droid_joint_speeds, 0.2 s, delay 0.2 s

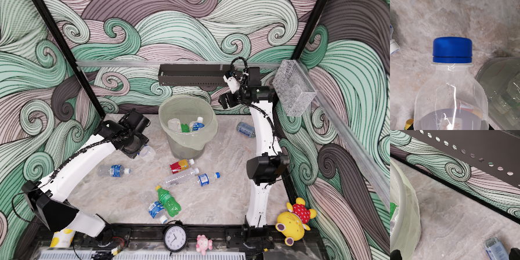R joints 4 121 143 -64 -16 -21, 526 -226 347, 71 32 -63, 48 -87 10, 94. L joints -30 87 91 -73 -17 -83, 309 176 245, 45 7 -89, 74 -59 33, 55. Camera -127 -71 879, 64 0 -76, 1 -100 0

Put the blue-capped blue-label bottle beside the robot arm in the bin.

[-0.19, 0.18, -0.04, -0.06, -0.06, -0.43, 0.00, -0.01, 0.18, 0.50, -0.01, 0.09, 0.19, 0.49]
